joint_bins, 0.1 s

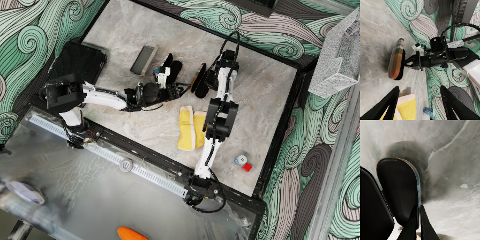R joints 12 135 110 -62 -13 14, 448 -174 19, 1 23 -97, -4 -97 -23, 6. L joints -52 105 50 39 -12 -73, 337 -78 146, 74 -62 -26, -4 -42 91, 75. Camera 6 -217 1010, 22 11 -97, 43 -90 0

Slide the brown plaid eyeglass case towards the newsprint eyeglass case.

128 128 128 128 128 128 2 128 128 128 128 128 128 209
